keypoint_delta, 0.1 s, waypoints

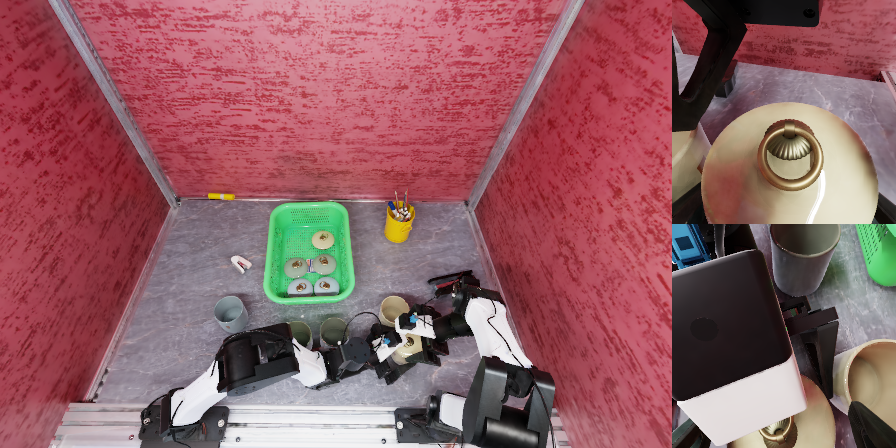R 196 815 272, -65 76 1, 1 -1 100, 88. L 191 874 272, 92 24 32, 33 0 -94, 88. Camera 923, 1 78 62, 100 -1 0

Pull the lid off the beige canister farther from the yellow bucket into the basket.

R502500498501499494501502503 L500500500502499496498501504
